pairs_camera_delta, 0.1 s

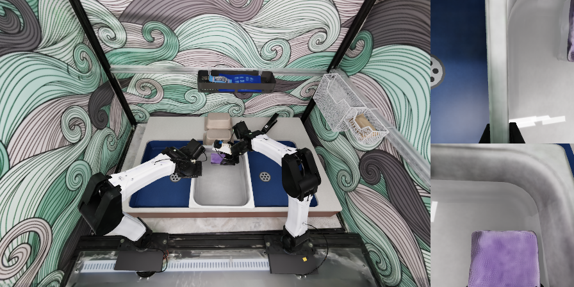R 34 79 892, -63 44 64, 2 -82 58, 52. L -97 137 818, 13 34 93, 99 -9 -11, 13. Camera 857, 2 -63 -77

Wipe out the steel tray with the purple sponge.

R: position x=+6 y=+43 z=-10 rotation rx=-9.0 ry=+0.8 rz=-1.7 grip=-40 | L: position x=-3 y=+5 z=+0 rotation rx=-1.0 ry=-0.4 rz=+1.1 grip=-13
